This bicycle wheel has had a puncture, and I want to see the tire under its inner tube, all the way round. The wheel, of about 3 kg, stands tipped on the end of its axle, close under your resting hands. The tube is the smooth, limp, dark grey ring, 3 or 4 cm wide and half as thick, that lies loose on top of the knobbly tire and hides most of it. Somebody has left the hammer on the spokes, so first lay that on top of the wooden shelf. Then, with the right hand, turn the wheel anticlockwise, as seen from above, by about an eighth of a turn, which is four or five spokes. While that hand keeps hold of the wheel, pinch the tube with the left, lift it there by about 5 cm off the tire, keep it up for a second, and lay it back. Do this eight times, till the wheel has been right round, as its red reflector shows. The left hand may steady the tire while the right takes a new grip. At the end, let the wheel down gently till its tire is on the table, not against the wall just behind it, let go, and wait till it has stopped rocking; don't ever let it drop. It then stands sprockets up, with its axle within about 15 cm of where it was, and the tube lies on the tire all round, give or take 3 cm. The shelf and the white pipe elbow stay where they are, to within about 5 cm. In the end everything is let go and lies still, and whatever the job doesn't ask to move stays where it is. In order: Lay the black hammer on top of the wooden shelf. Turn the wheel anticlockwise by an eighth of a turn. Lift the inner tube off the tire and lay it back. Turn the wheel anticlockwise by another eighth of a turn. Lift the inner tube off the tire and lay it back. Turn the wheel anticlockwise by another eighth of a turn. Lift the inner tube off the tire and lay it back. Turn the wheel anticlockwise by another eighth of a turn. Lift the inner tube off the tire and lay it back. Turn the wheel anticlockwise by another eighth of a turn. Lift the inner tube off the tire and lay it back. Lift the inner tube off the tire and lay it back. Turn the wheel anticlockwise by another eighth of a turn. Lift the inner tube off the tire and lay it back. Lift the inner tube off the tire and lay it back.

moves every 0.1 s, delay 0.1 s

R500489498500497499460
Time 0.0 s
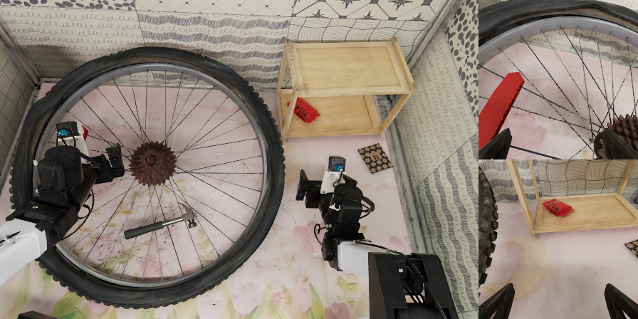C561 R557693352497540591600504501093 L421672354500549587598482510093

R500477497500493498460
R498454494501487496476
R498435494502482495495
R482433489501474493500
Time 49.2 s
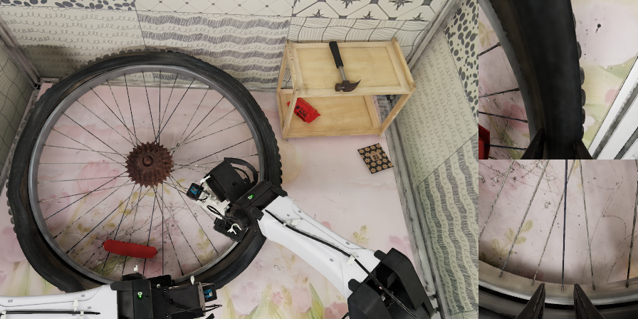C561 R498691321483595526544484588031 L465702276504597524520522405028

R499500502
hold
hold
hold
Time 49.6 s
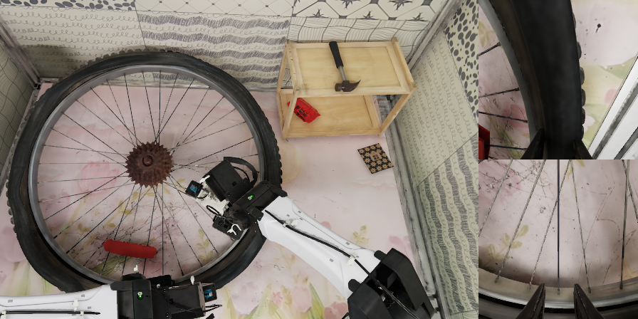C561 R498690322483594528545482588031 L465702276504597524520522405028

hold
R503511500
R506522501
R508532502
R507534506
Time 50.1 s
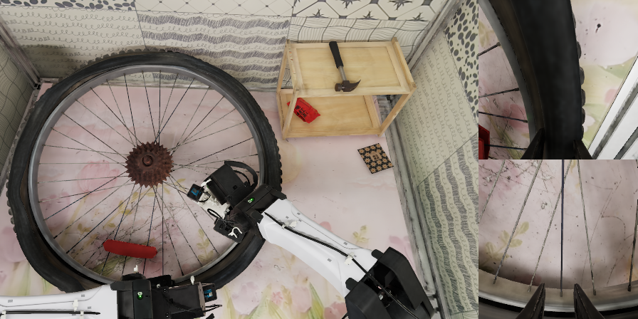C561 R499694321483595527544482588031 L465702276504597524520522405028

R503529510
R502526512
R499519509
R499513506
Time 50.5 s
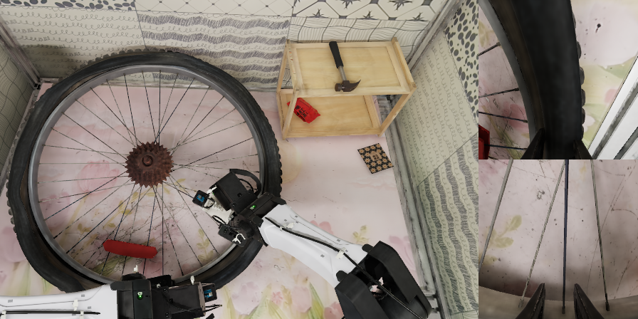C561 R501702321483594529545481587031 L465702276504597524520522405028

R499509504
R500508503
R501509502
R502508501
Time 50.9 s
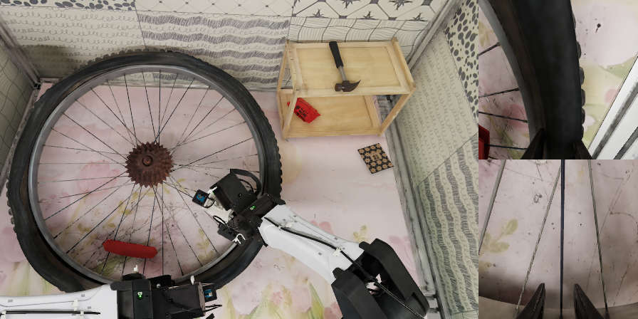C561 R500703323482594530545481587031 L465702276504597524520522405028

R501505500
hold
hold
hold
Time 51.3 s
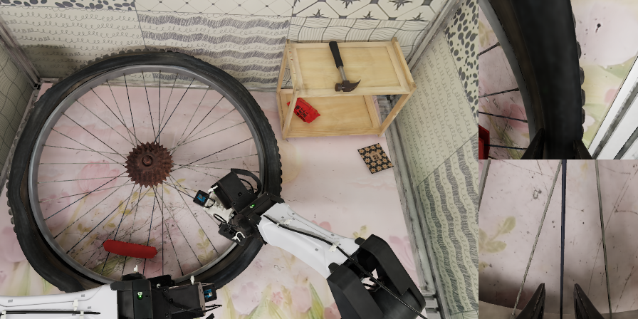C561 R501704323483594528544482588031 L465702276504597523520522405028

hold
R500500500500500500468 L500498500500500500540
R500500500500500500468 L500496499500500500540
R500500500500500500489 L504492499501500499540
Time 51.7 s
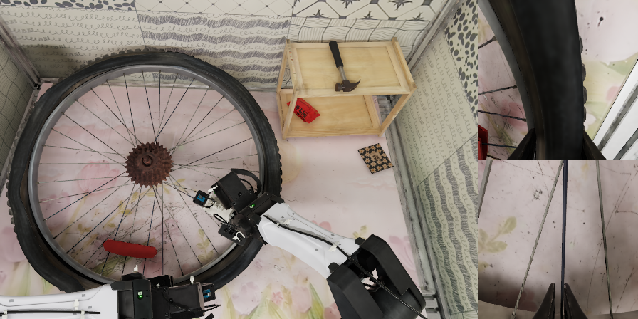C561 R501704323483594528544482588007 L463703276501597523520522405056

L512487500501501495527
R503499506500496499500 L515486501502501494518
R507497513500492498500 L517486501502502493505
R512494527500484496498 L518487501502502492500
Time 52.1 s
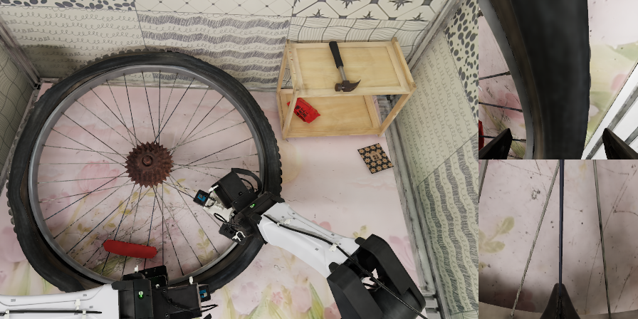C561 R501705324482594528543482588003 L460704276497598522520522405092

R516490539501478494498 L519488502502502492500
R515486549503473492498 L519489501502503493500
R512483554505470493498 L519490501502503493500
R507480556506469493498 L519491501502504494500
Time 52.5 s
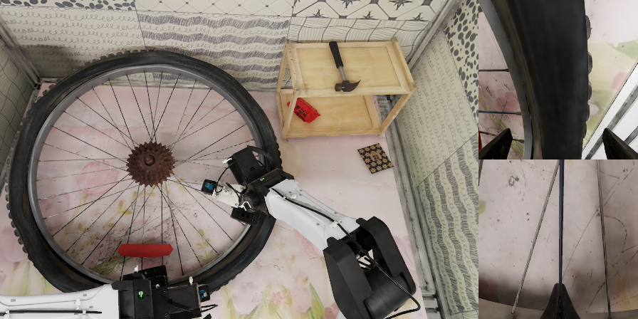C561 R506704334482596522525483595003 L460704276496598522520522405092

R503480557506469493498 L519493501502504495500
R498480556505470494498 L519493501502504495500
R494481555505470494498 L519492501502504494500
R490483547504474496498 L520490501502504493500
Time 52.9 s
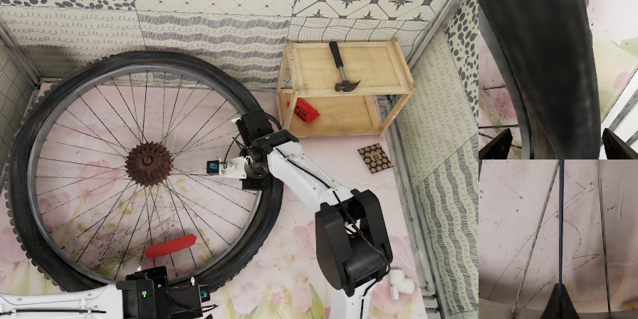C561 R509699353484597519494479598003 L459705275494597521520522405092

R489486537502478497498 L520490501502504493500
R490489524501484498498 L520490500502504493500
R491492515500489499498 L520490500502504493500
R493495506499493500498 L520490501502504493500
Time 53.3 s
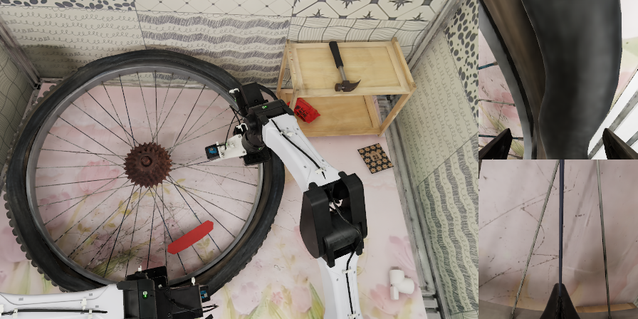C561 R507696366484597519471477593003 L459705275494597521520522404092

R495496500498496501498 L520489501502504493500
R496497497498498501498 L519490502502503493500
R496498497 L515492502502503494500
R495497497 L508496501501502496500
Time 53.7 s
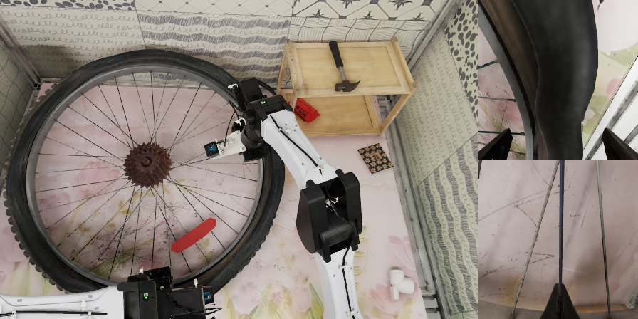C561 R507695368484597519468477592003 L463703275498597522518522404092

R495497497 L504497501
R496497497 L502497501
R497498497 L501498500
R498498498 L501498500
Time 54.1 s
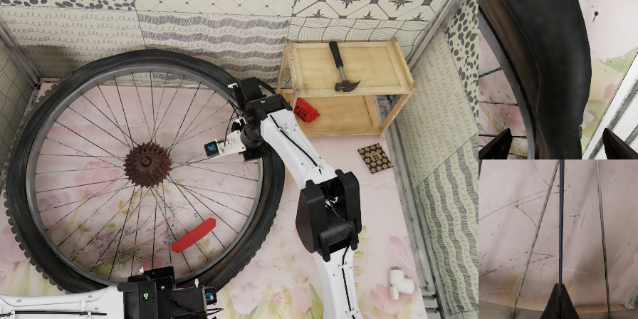C561 R507695368485597519468477592003 L464703275500597523517523404092

R498498498
R498498498
R497498497
R498499498
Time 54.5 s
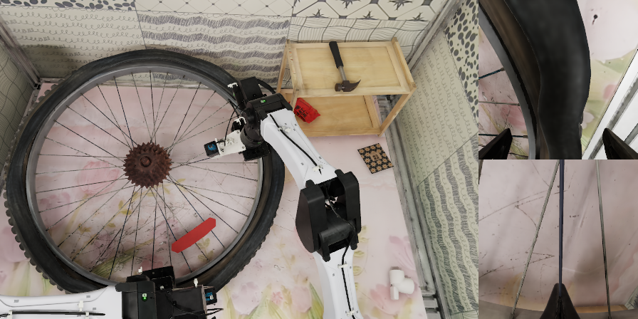C561 R507695368484597519468477592003 L464703275501597523517523404092

R499499498
R499499498
R499499498
R499499498
R499499498
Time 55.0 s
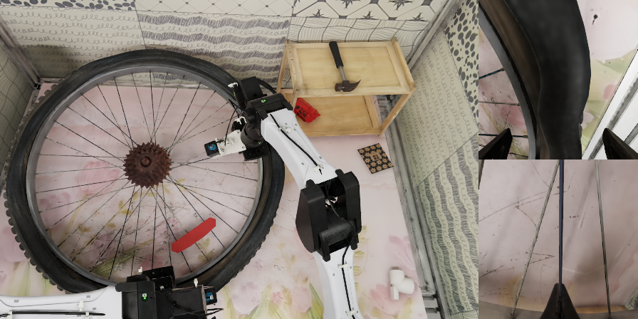C561 R507695368484597518468477592003 L464703275501597523517523404092

R499499498
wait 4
R500500499 L496501498499503501460
R500500500 L491503497499506502460
L491503497499505502460
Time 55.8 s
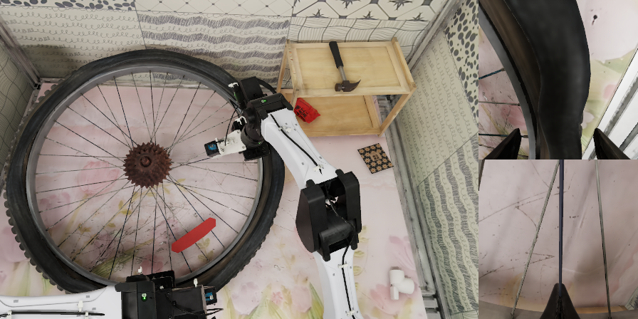C561 R507695368484597518468477592003 L464702276501597523517523404064

L491505498499502503470
L493506498498501503479
L493506499499500503493
L491506498499500504495
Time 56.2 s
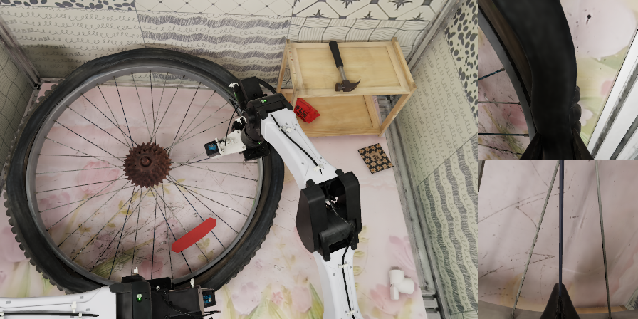C561 R507695368483597518468477592003 L464702275503597523514522403029

L490506498499500504495
L487503497499500506495
L484499495498501507505
L482490494498501508500
L479482493498501508500
L484475492499502506500
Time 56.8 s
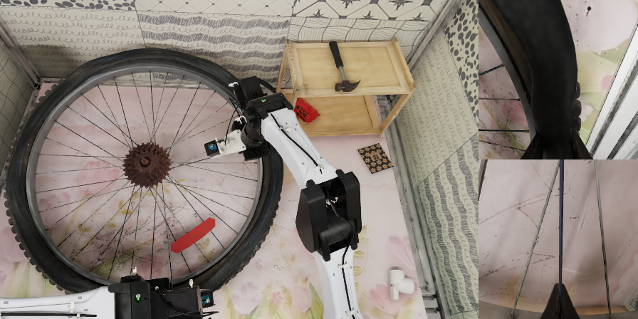C561 R507694368483597518468478592003 L462701275500597522513522403028

R500502502 L489472493499502504500
R500502502 L496475495500502501500
R501502502 L501480498500501499500
R500502502 L501488499
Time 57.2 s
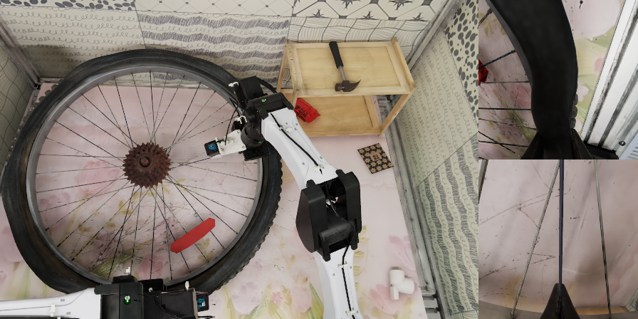C561 R507694368483597517468478592003 L460693273499598522510522403028

R500502502 L501493500
R500502502 L501496500
R500502502 L501496500
R500502502 L501496500
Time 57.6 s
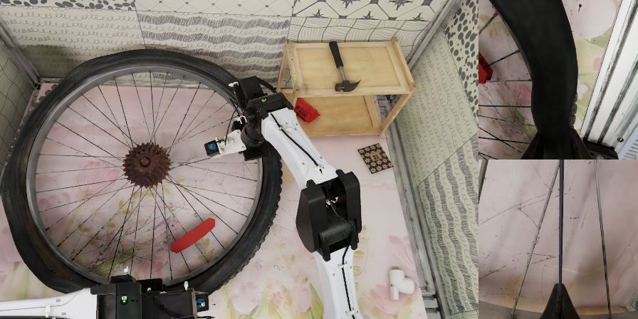C561 R507694368483597517468478592003 L461691273500598522510522403028

R500501502 L501496500
R500502502 L501497500
R500502502
R500501502
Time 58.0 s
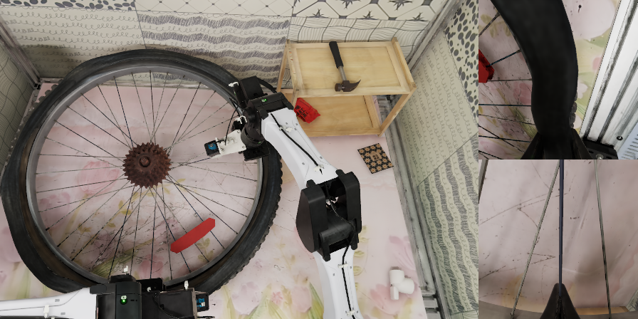C561 R507694368483597517468478592003 L461691273500598522510522403028

R500501502
R501501501
R501501501
hold
R501502500
R501502500 L500506500
R501502500 L499512500
R501502500 L498521501
R501502500 L496529501
L496529502
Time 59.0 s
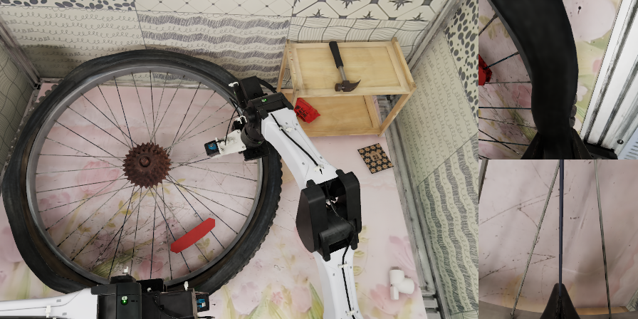C561 R507694368483597517468478592003 L461693273501598522510522403028

L496526502
L497521502
L497518502
L496516502
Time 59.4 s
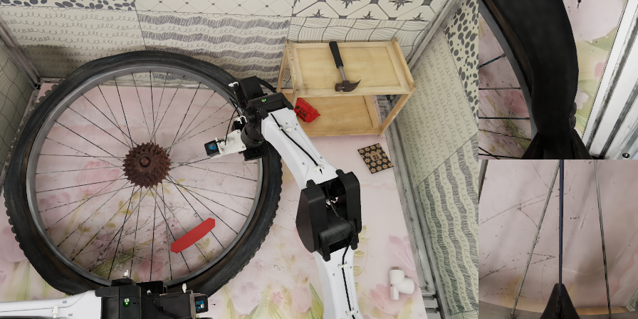C561 R507694368483597517468478592003 L461698273502597522510522403028

L495516502
L494516502499500503500
L494515502499500503500
L494515502499500503500
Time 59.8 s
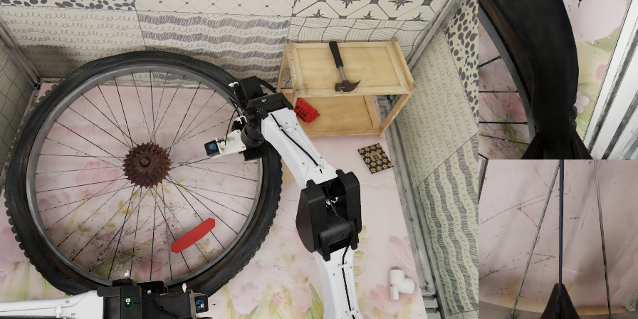C561 R507694368483597517468478592003 L461700273502597522510522403028

L495515502499500503500
L495514502499500503500
L494513501499500503500
L494511501
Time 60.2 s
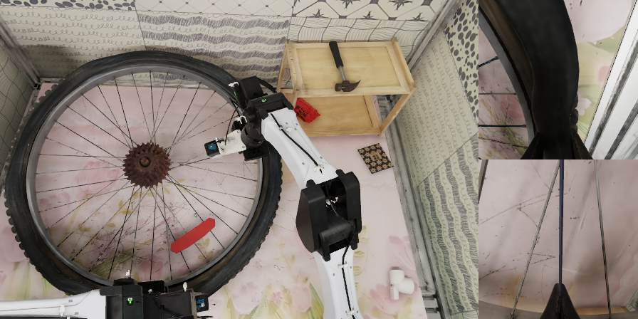C561 R507694368483597517468478592003 L461701274502597522511522403028

L494511501499501503500
L494510501499501503500
L494510501499501503500
L495509500499500503500
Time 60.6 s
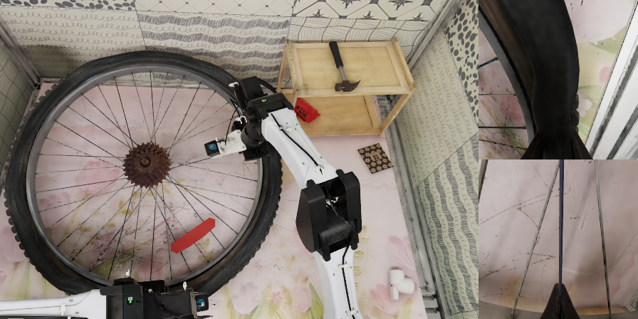C561 R507694368483597517468478592003 L461702274502597522511522403028

L495508499499500503500
L494507499499500503500
L495507499499500503500
L495506499499500503500
L495506499499500503500
L495506499499500503500
L495506499
L494506499499500503500
L494506499499500503500
L495506499499500503500
L494506499499500503500
L494506499499500503500
R500497499500500499530 L497503499500500501500
R500496499500500499530 L500499500500500500500
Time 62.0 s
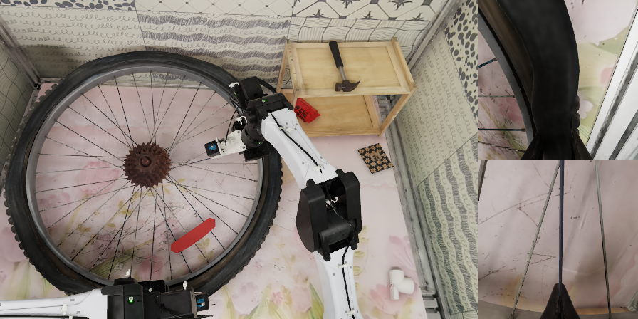C561 R507695368483597517468478592007 L461702274502597522511522403028

R500481496501500500519
R500462494
R500446488502502502500
R500434481502502503500
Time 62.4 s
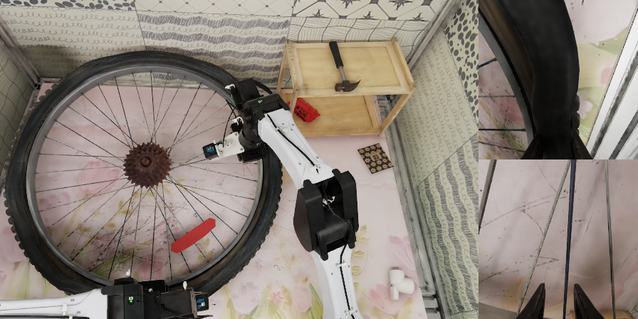C561 R506695367485598516467480592031 L461702274502597522511522403028

R501439466501509505500
R503442455501516507500
R501455443501526509500
R496468441503533510500
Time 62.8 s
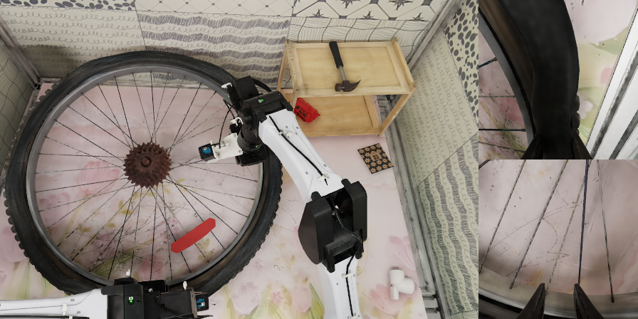C561 R505685356485598514473482595031 L461702274502597522511522403028

R490484442504538511500
R485492448505541512500
R485498462506540513500
R486500473507538513500
